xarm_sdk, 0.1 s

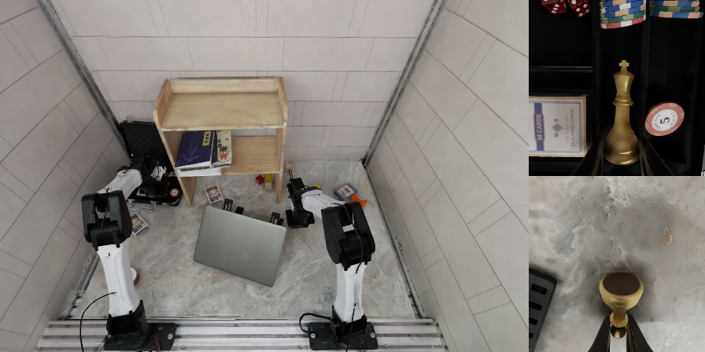R 381 -203 14, 12 1 -99, 12 -99 0, 13. L 529 374 41, 36 -4 -93, -10 -100 0, 30. Camera -120 -64 909, 65 -1 -76, 0 -100 0
right.set_servo_cartesian([381.2, -203.2, 14.3, 180.0, -7.0, 6.9])
right.set_gripper_position(122)
left.set_servo_cartesian([528.6, 374.3, 41.1, 179.7, -21.1, -5.6])
left.set_gripper_position(279)

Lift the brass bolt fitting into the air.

right.set_servo_cartesian([379.1, -203.2, 29.8, 180.0, -7.0, 6.9])
right.set_gripper_position(78)
left.set_servo_cartesian([528.5, 374.1, 41.1, 179.7, -21.0, -5.6])
left.set_gripper_position(417)
